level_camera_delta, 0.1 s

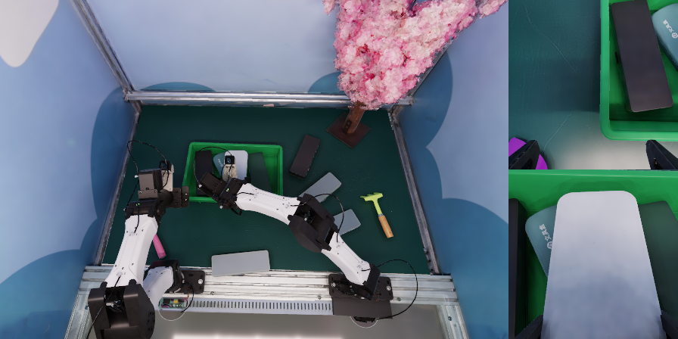R -76 926 436, 6 73 68, 100 -5 -3, 89. L -278 871 370, 1 82 57, 100 0 -2, 91. Camera 989, 0 89 46, 100 0 0

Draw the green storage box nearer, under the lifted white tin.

R495495507505501507459 L500500500500500500501
